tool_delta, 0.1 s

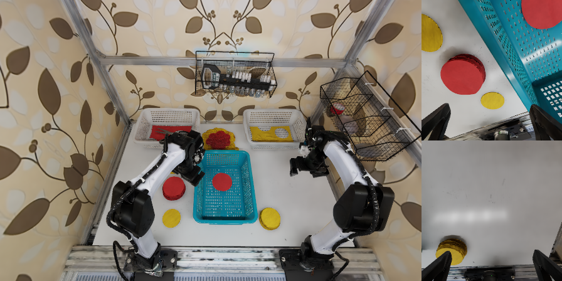R 403 749 403, 0 100 -1, 100 0 -6, 93. L -97 746 384, -2 100 1, 84 2 -55, 92. Camera 900, 0 79 62, 100 0 0

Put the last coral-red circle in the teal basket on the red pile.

R500500500500500500501 L519527498498498498501
